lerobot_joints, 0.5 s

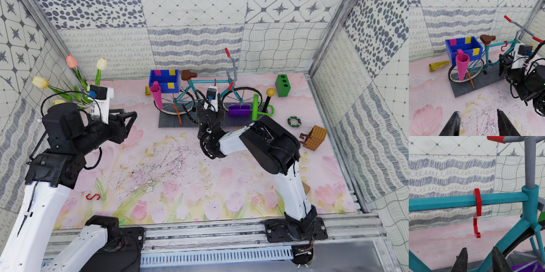R joints 41 125 65 62 56 -2, 477 -63 162, 97 -24 0, -24 -97 1, 22. L joints -10 48 55 -30 19 0, 288 206 320, 79 -47 -39, -45 -88 16, 36. Camera -117 2 858, 51 -2 -86, -5 -100 -1
{"right_j1.pos": 40.9, "right_j2.pos": 124.5, "right_j3.pos": 65.0, "right_j4.pos": 61.9, "right_j5.pos": 55.8, "right_j6.pos": -2.1, "right_grip.pos": 25, "left_j1.pos": -9.9, "left_j2.pos": 48.1, "left_j3.pos": 54.7, "left_j4.pos": -29.6, "left_j5.pos": 19.3, "left_j6.pos": 0.0, "left_grip.pos": 42}

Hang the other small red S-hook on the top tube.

{"right_j1.pos": 44.1, "right_j2.pos": 121.4, "right_j3.pos": 61.8, "right_j4.pos": 63.5, "right_j5.pos": 59.3, "right_j6.pos": -2.5, "right_grip.pos": 25, "left_j1.pos": -9.9, "left_j2.pos": 48.1, "left_j3.pos": 54.7, "left_j4.pos": -29.6, "left_j5.pos": 19.3, "left_j6.pos": 0.0, "left_grip.pos": 43}
